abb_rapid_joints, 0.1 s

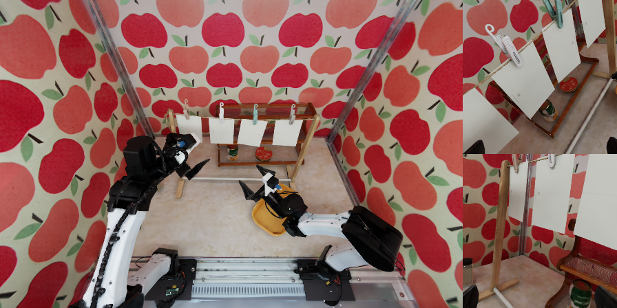R joints 48 85 26 75 2 -5, 278 -9 267, 68 68 28, 69 -72 8, 95. L joints -8 58 79 -39 32 35, 278 180 421, 74 -63 -25, -67 -62 -41, 95. Camera -122 69 882, 64 0 -77, 0 -100 1
T_ROB_R: MoveAbsJ [47.6,84.8,25.9,75.3,2.3,-5.4], vmax, fine, tool0;
T_ROB_R: g_MoveTo 95.4;
T_ROB_L: MoveAbsJ [-7.6,57.7,79.5,-39.1,32.3,35.0], vmax, fine, tool0;
T_ROB_L: g_MoveTo 95.4;

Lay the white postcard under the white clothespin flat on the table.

T_ROB_R: MoveAbsJ [48.5,86.8,28.6,77.7,0.9,-6.2], vmax, fine, tool0;
T_ROB_L: MoveAbsJ [-8.2,58.7,82.6,-41.8,34.1,37.2], vmax, fine, tool0;
